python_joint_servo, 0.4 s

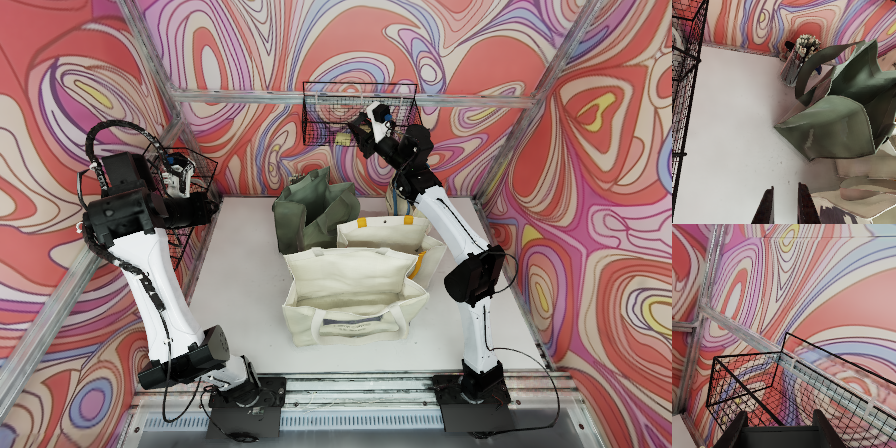R joints 24 127 135 7 -19 -13, 559 8 483, 70 67 24, 61 -74 29, 42. L joints 24 87 125 -88 29 10, 310 354 413, 70 -21 -68, -4 -96 26, 13. Camera -119 80 886, 63 -2 -78, -1 -100 1
right.servo_j([0.425, 2.225, 2.361, 0.115, -0.340, -0.220])
right.gripper.move(0.042)
left.servo_j([0.416, 1.511, 2.175, -1.542, 0.497, 0.173])
left.gripper.move(0.013)

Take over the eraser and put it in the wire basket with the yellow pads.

right.servo_j([0.370, 2.309, 2.547, 0.018, -0.089, -0.149])
right.gripper.move(0.039)
left.servo_j([0.554, 1.399, 2.005, -1.424, 0.336, 0.232])
left.gripper.move(0.011)
